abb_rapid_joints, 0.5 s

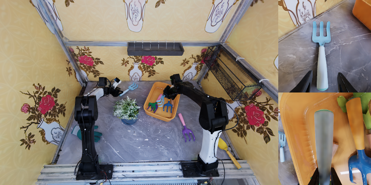R joints 12 121 96 -39 -12 51, 492 -165 98, 40 30 -87, -49 -73 -48, 18. L joints 2 137 103 -17 42 32, 575 204 63, 48 -66 -58, -75 -65 12, 40. Camera -60 56 796, 64 -2 -77, -2 -100 0
T_ROB_R: MoveAbsJ [12.2,120.6,96.5,-38.7,-12.4,50.9], vmax, fine, tool0;
T_ROB_R: g_MoveTo 17.8;
T_ROB_L: MoveAbsJ [1.6,136.7,102.9,-16.6,41.8,31.7], vmax, fine, tool0;
T_ROB_L: g_MoveTo 40.4;

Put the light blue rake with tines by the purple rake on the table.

T_ROB_R: MoveAbsJ [12.0,118.0,97.0,-42.7,-12.6,50.9], vmax, fine, tool0;
T_ROB_R: g_MoveTo 3.5;
T_ROB_L: g_MoveTo 41.0;
